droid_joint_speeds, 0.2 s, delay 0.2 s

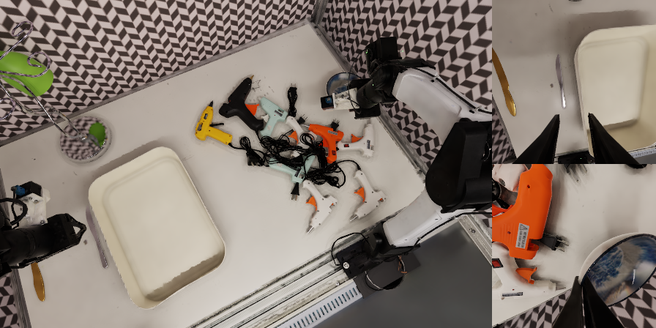R joints -22 105 76 -46 -1 -92, 366 -448 65, 24 -9 -97, 91 -33 25, 5. L joints 8 97 87 -69 8 9, 349 328 151, 18 -11 -98, -5 -99 10, 39. Camera 146 5 750, 28 -14 -95, -45 -90 0

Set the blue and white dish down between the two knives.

[0.00, 0.02, 0.02, -0.02, -0.01, 0.00, 1.00, 0.00, 0.00, 0.00, 0.00, 0.00, 0.00, 0.57]
